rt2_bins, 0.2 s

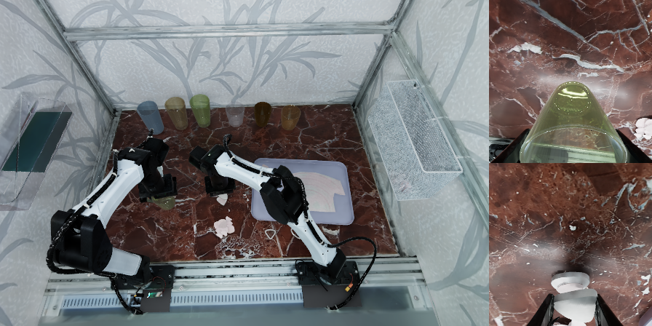R 285 49 45, -1 0 -100, 16 -99 0, 37. L 241 243 122, -1 0 -100, 22 -98 0, 72. Camera -132 -36 963, 51 0 -86, -2 -100 -1

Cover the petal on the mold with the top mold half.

0 128 128 123 128 128 128 191 128 128 128 128 128 128 116
